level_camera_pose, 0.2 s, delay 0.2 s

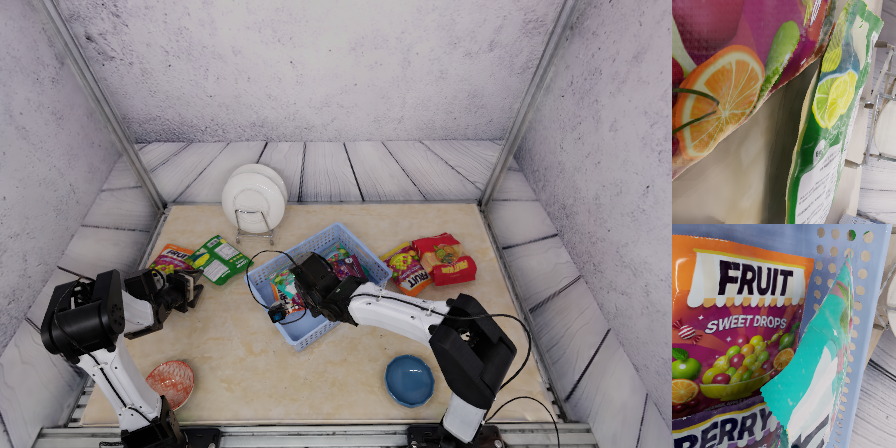R -80 753 459, -35 72 60, -41 -69 59, 9. L -409 864 549, 36 47 80, 17 -88 44, 45. Camera 893, -1 75 66, 100 1 0
R480688365465572560459431559009 L398716387536547580517412544045

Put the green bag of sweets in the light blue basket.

R475696366463571560461430560000 L400718394535548581517412545046
